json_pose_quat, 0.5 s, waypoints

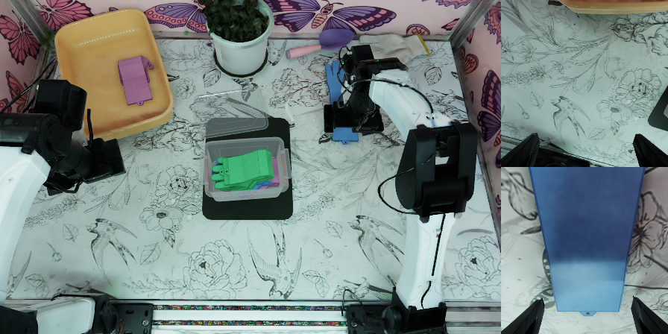R 445 -239 21, 2 1 -100, 0 -100 -1, 85. L 269 305 174, 15 5 -99, 34 -94 0, 91. Camera 5 5 864, 38 0 -93, 0 -100 1
{"right": {"position": [0.445, -0.239, 0.021], "rotation": [0.003, -1.000, 0.002, -0.008], "gripper": 0.085}, "left": {"position": [0.269, 0.305, 0.174], "rotation": [0.013, -0.982, -0.172, -0.080], "gripper": 0.091}}

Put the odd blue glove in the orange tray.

{"right": {"position": [0.440, -0.240, 0.009], "rotation": [0.002, -1.000, 0.001, 0.002], "gripper": 0.086}, "left": {"rotation": [0.012, -0.982, -0.172, -0.081]}}
